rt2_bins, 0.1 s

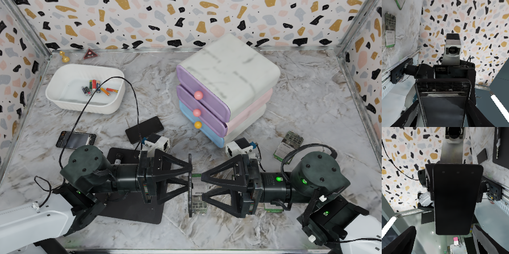R 140 -29 234, -1 100 -3, -25 -3 -97, 71. L 168 16 209, 5 -100 0, 28 1 96, 57. Camera 7 -5 697, 50 3 -87, 3 -100 -2

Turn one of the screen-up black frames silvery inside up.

0 129 126 129 130 127 126 50 128 134 120 142 134 129 211
